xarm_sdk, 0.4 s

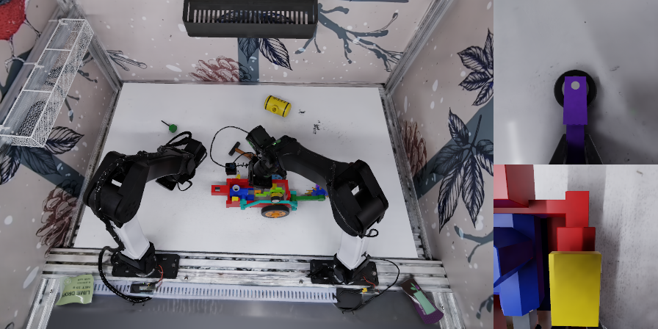R 268 -16 54, -2 37 -93, 100 6 0, 12. L 302 306 18, 24 66 -71, 94 -33 1, 14. Camera -100 -22 908, 45 3 -89, 4 -100 -1
right.set_servo_cartesian([268.5, -15.9, 53.9, -179.7, -21.6, 93.1])
right.set_gripper_position(108)
left.set_servo_cartesian([302.3, 306.3, 17.8, 179.3, -44.6, 71.0])
left.set_gripper_position(125)

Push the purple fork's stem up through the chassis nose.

right.set_servo_cartesian([266.7, -10.6, 68.3, -180.4, -32.3, 96.0])
right.set_gripper_position(0)
left.set_servo_cartesian([303.7, 305.2, 18.8, 179.1, -44.5, 71.0])
left.set_gripper_position(0)
